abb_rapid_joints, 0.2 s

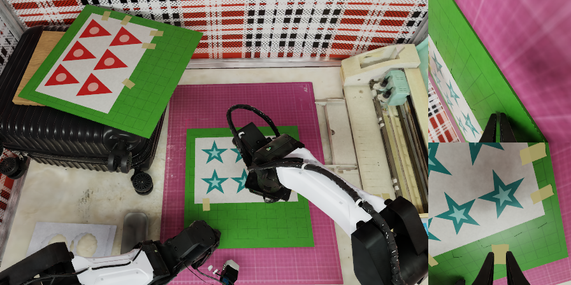R joints 36 107 80 -60 7 54, 302 -112 83, 10 -7 -99, -34 -94 3, 16. L joints -58 92 28 16 -8 81, 206 19 19, 46 -47 -75, -53 53 -66, 3. Camera 9 -13 902, 46 4 -89, 1 -100 -4
T_ROB_R: MoveAbsJ [36.1,106.9,80.0,-60.2,6.6,54.4], vmax, fine, tool0;
T_ROB_R: g_MoveTo 16.3;
T_ROB_L: MoveAbsJ [-57.5,92.3,27.7,15.6,-8.5,80.7], vmax, fine, tool0;
T_ROB_L: g_MoveTo 3.3;

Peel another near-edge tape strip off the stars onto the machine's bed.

T_ROB_R: MoveAbsJ [22.7,99.2,70.7,-58.1,3.1,32.1], vmax, fine, tool0;
T_ROB_R: g_MoveTo 0.7;
T_ROB_L: MoveAbsJ [-57.7,92.5,27.5,14.5,-8.7,80.7], vmax, fine, tool0;
T_ROB_L: g_MoveTo 2.9;
